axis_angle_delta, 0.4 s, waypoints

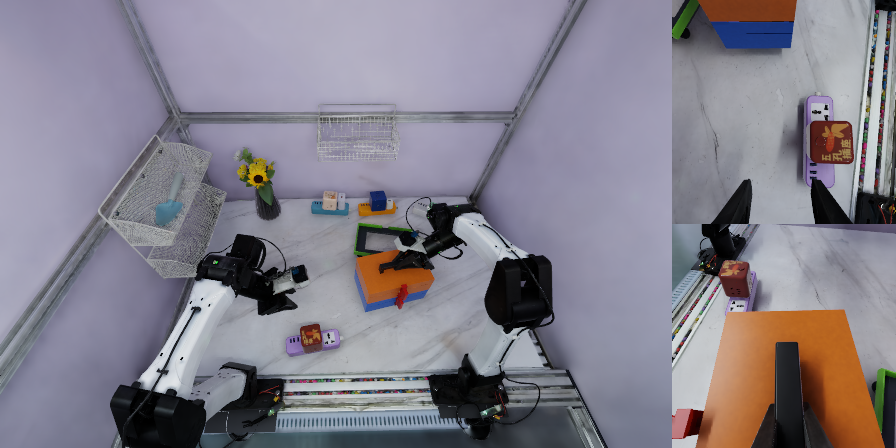R 292 -125 183, -18 81 -56, 98 22 0, 16. L 187 172 195, 11 -58 -81, -98 -19 1, 40. Camera -128 63 874, 64 -1 -77, -2 -100 0

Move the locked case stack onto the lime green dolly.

right position: 1.1 0.1 3.4; rotation: 0.06 -0.33 -0.94 0.8; gripper: 0.0
left position: 0.0 0.0 0.0; rotation: 0.98 -0.14 0.13 0.1; gripper: 4.0
